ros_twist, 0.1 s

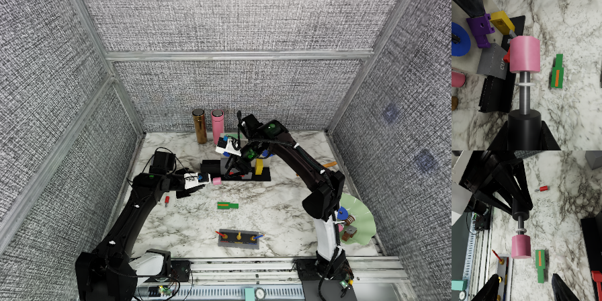R 296 54 254, -22 69 -69, 94 -4 -35, 52. L 271 170 200, 35 -61 -71, -92 -12 -36, 30. Camera -118 64 887, 63 0 -78, -1 -100 -1

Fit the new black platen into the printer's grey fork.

right_twist: {linear: {x: 0.001, y: 0.002, z: -0.006}, angular: {x: 0.02, y: 0.02, z: 0.02}}
right_gripper: {position: 0.053}
left_twist: {linear: {x: 0.000, y: 0.000, z: 0.000}, angular: {x: 0.00, y: 0.00, z: 0.00}}
left_gripper: {position: 0.000}
